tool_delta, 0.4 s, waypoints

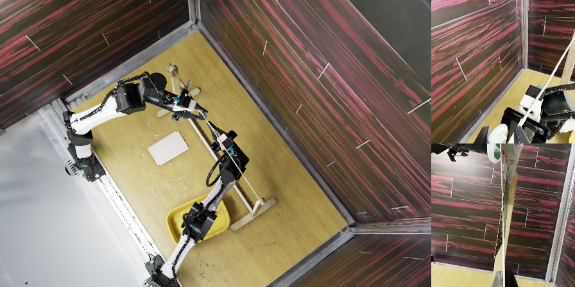R -15 1360 388, -63 -34 70, 77 -15 62, 1. L -38 1217 383, 93 22 -30, -34 14 -93, 20. Camera 1675, 0 97 23, 100 0 0

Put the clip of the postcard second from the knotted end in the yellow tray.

R500499500500500500499 L499501500517500494488
